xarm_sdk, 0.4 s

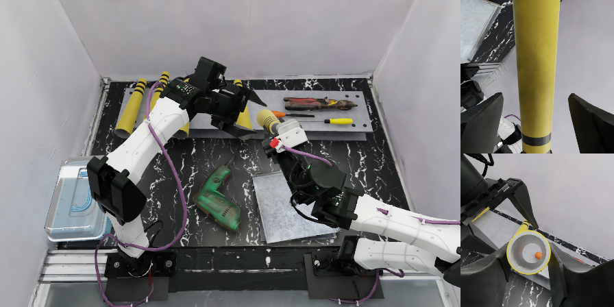R 248 -67 361, 92 35 16, 29 -91 31, 35. L 329 -30 292, 28 -68 -67, 70 -34 63, 72. Camera -174 33 940, 51 1 -86, 0 -100 -1
right.set_servo_cartesian([248.1, -66.9, 361.4, 62.0, -69.4, 137.3])
right.set_gripper_position(328)
left.set_servo_cartesian([329.2, -30.5, 291.7, 136.9, 22.6, 44.6])
left.set_gripper_position(672)

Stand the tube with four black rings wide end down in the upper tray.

right.set_servo_cartesian([231.8, -82.3, 351.1, 87.2, -72.7, 121.0])
right.set_gripper_position(0)
left.set_servo_cartesian([314.6, -2.2, 309.1, 131.4, 8.4, 35.8])
left.set_gripper_position(681)
